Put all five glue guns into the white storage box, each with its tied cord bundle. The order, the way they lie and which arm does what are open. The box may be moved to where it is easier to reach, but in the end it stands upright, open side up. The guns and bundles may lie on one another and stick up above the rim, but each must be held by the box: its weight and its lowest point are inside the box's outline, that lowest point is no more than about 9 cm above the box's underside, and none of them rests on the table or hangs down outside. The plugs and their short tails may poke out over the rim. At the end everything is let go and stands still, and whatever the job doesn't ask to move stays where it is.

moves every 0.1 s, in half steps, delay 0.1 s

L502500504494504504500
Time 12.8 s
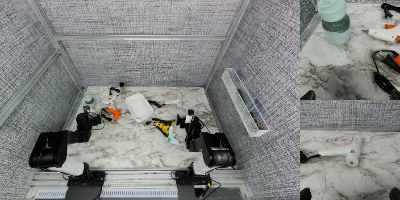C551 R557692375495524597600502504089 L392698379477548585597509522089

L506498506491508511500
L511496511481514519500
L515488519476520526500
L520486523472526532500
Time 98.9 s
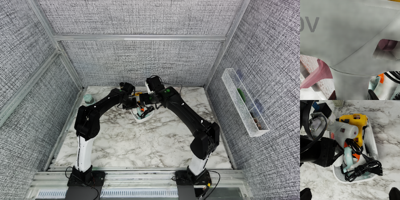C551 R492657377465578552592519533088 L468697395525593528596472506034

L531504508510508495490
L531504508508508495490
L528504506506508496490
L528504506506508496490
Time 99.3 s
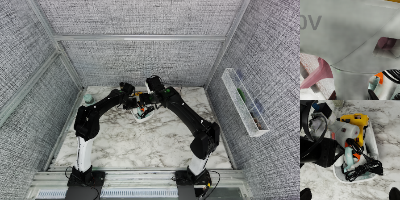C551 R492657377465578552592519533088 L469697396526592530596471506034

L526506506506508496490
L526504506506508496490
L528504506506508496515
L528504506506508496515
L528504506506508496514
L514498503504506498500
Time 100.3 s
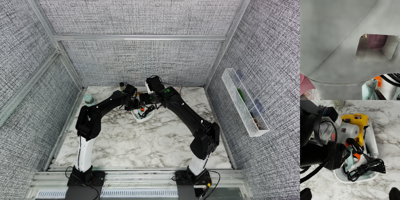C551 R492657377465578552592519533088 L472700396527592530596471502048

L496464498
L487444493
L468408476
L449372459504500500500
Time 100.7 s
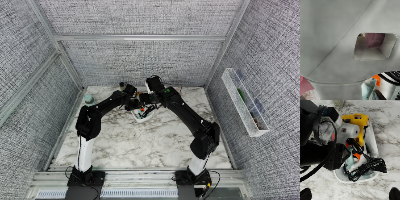C551 R492657377465578552592519533088 L472700395528591529595470500048

L430368447504502504513
L416384444505504508513
L404426438499506512507
L418474443491504515500
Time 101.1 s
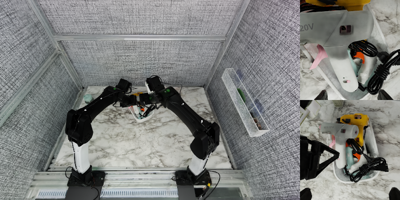C551 R492657377465578552592519533088 L467680390532588533594467495060

L418490439487504517512
L417484435489506517512
L405472428493508517507
L418466441495506514500
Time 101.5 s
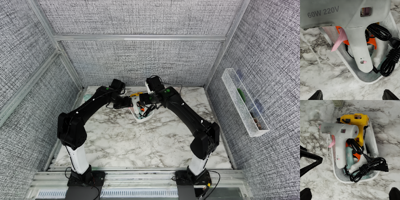C551 R492657377465578552592519533088 L458679384530591529596472491072

L422466443497506514511
L430474443495506512511
L428482439493506515506
L430480445493504513500
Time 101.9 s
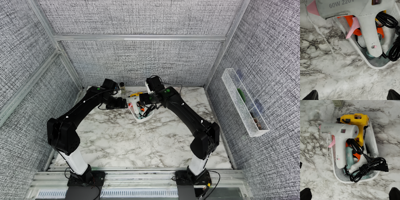C551 R492657377465578552592519533088 L449674379528591529596475487082

L440482450493504513500
L455490457493502511500
L459494459491500509506
L461494461493500509506
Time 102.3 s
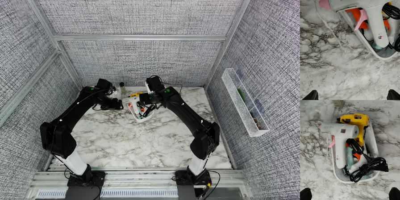C551 R492657377465578552592519533088 L444672375527592528596477483083

L459490461493498509500
L459488461493498509500
L459488463493498509500
L459490463493498509500
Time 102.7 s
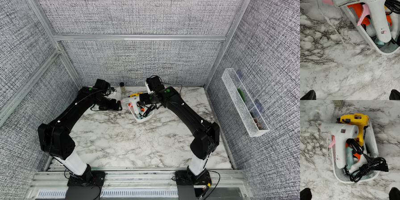C551 R492657377465578552592519533088 L441671373526593527596478481088

L463490464494496506500
L468490466494496506500
L474492468494496506500
L476494472492496507500
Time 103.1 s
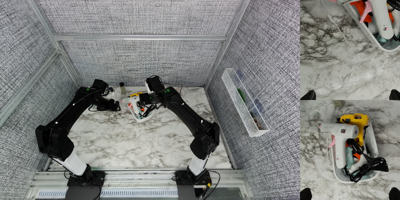C551 R492657377465578552592519533088 L440671372526593527596479480088

L476496474492494507500
L476496474492494507500
L476496476494494506500
L479496479494494504500
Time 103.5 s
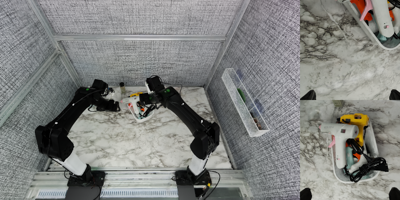C551 R492657377465578552592519533088 L439670371525593526596479481088

L483498485496496504500
L489502491
L494504496
L498504500
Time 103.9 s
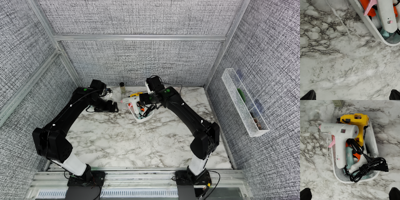C551 R492657377465578552592519533088 L437670369524594525596480482088

hold
hold
hold
L519508515500492498495
L538514527500484498495
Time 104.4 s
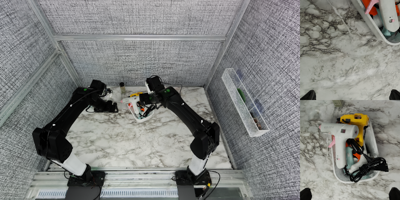C551 R492657377465578552592519533088 L436670368523594524597481483087

L559522542500476496485
L576532555498470494488
L583532567499466492494
L558518556502472494500
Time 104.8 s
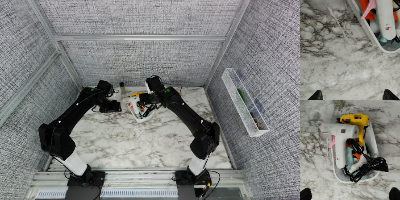C551 R492657377465578552592519533088 L444674372522595524598480492072

L558514556504470494488
L562514558504468494488
L579522565501466492493
L566524552502472494500
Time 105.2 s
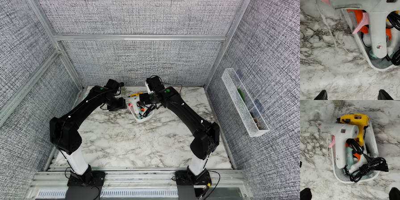C551 R492657377465578552592519533088 L452676378520594527597477505060

L562530552500470494489
L562530554502468494489
L574534563503468492494
L566558556502474494500
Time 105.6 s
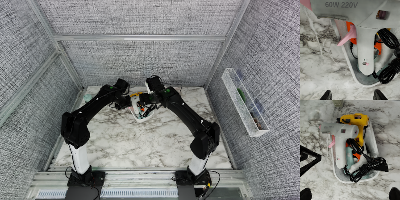C551 R492657377465578552592519533088 L461680385519594529595475518050

L552574551502480496500
L531562540502486498500
L527562538504492498500
L526566534
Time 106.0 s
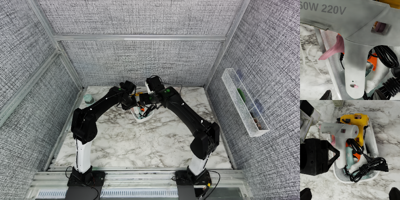C551 R492657377465578552592519533088 L467689391518594530593474526050

L526574530
L524580526
L519562519
L517540513
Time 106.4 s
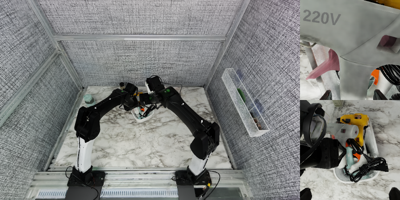C551 R492657377465578552592519533088 L469696394519593531592472527050

L513524507
L512522505
L510524503498498502460
L508524501498500502460
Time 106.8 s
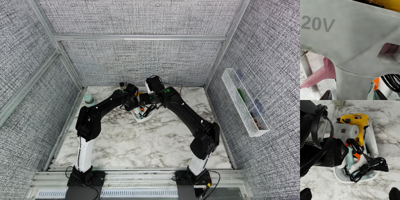C551 R492657377465578552592519533088 L470698396519593532592472527041

L506518500498500502468
L506518500498500500468
L506518500498500500468
L506516500
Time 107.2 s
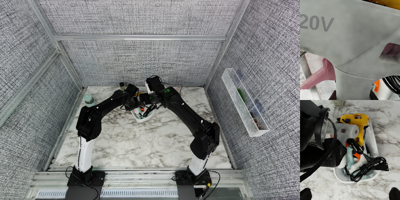C551 R492657377465578552592519533088 L470698396518593533592472527033

L506516500
L506500500
L506482502
L506464500496504504490
L502446498494508506490
L495428492493518511490
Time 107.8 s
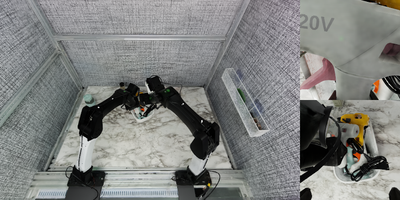C551 R492657377465578552592519533088 L470698396516594531593475528033

L489414489493526515490
L485410487495528514490
L479416481495526514490
L476440478495518512490
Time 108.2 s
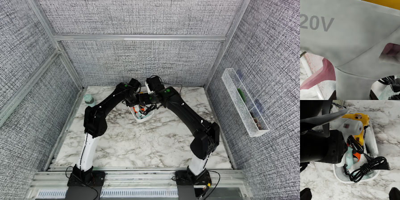C551 R492657377465578552592519533088 L472691397513596526596481521033

L476458478497512510490
L479468483498508506490
L483464491502506504490
L488462497506506502490
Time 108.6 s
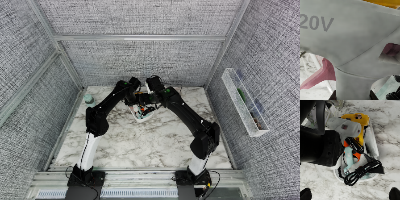C551 R492657377465578552592519533088 L470689395510597521598486518033

L490460501508506499490
L492460505508504497490
L494460504508502497490
L496460504508500497490
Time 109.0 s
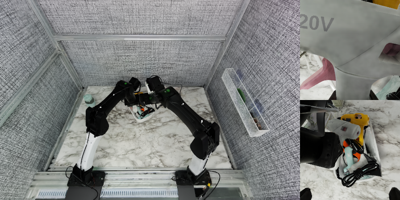C551 R492657377465578552592519533088 L470689394509598519598488515033

L498468502508500497490
L498476500506500498490
L500482500
L500492500
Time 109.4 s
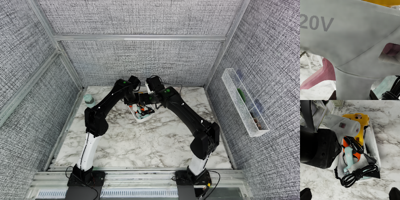C551 R492657377465578552592519533088 L469685394510597522598487514033

L500504500
L500512500
L502510500
L502506502
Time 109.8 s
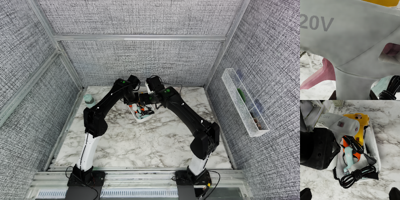C551 R492657377465578552592519533088 L469684394510597523598487514033

L502502504
L502502504
hold
hold
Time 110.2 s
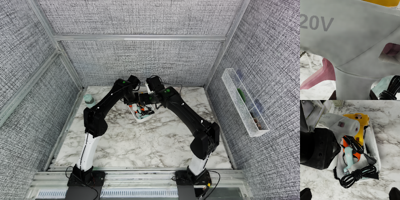C551 R492657377465578552592519533088 L469684394510597523598487514033

hold
L504504504504504498490
L506508506508508497490
L513512509518516497490
L521506519528522492490
L526502528538526491490
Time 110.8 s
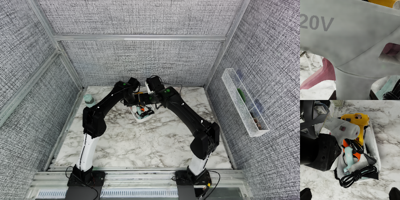C551 R492657377465578552592519533088 L469689393510597523599487510033

L533498536541528491490
L535504536538524491490
L534506534534520492490
L528498530526514492490
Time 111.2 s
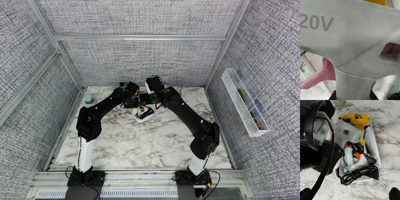C551 R492657377465578552592519533088 L470693395515593534599485498033

L522502523518510495490
L519510515512508497490
L515514511510506497490
L511514507506504498490
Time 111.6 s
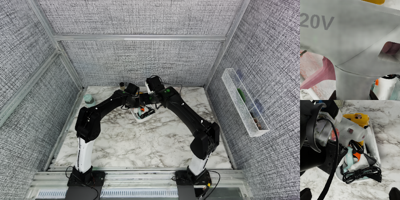C551 R492657377465578552592519533088 L472694397519590540598483493033

L508520505
L508526505
L506530504
L504534504
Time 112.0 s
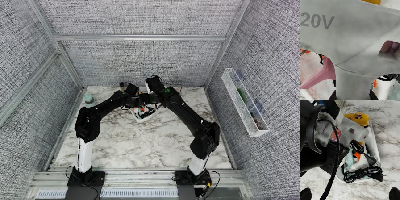C551 R492657377465578552592519533088 L473694398520589541598481491033

L502532502
L502530500
L502530500
L500528500
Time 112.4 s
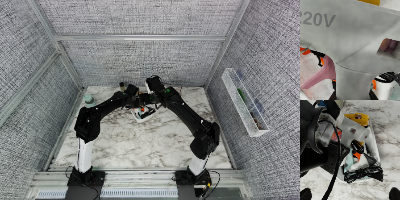C551 R492657377465578552592519533088 L473695398521588542598481491033

L500528500
L500528500
L500526498
L500524498
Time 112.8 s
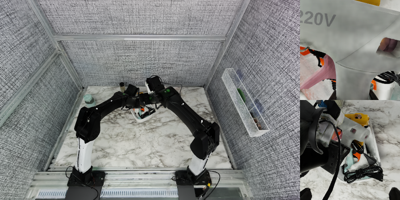C551 R492657377465578552592519533088 L474695398522588543598480491033

L500524498
L500522496
L498520496
L498520496
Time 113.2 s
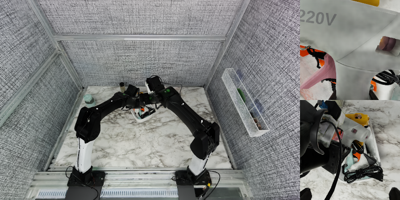C551 R492657377465578552592519533088 L474696399522588543598481490033

L498518496
L498518496
L498516496
L496516496
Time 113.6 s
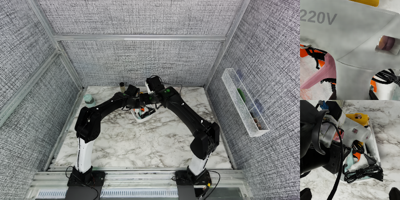C551 R492657377465578552592519533088 L474696399522587543598481490033

L496514494
L496514494
L496514494
L496512494
L496512494
L496514494
L496512494
L496512494
L496512494
L496512494
L498506498498500502516
L500500500500500500516
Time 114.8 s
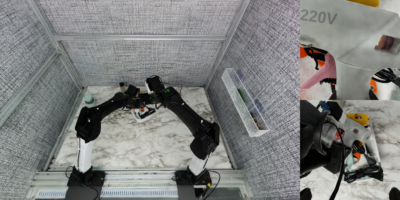C551 R492657377465578552592519533088 L474696399521587544598481490033

L500500500500500500515
L504482498
L500446494503502490500
L495426486503502490500
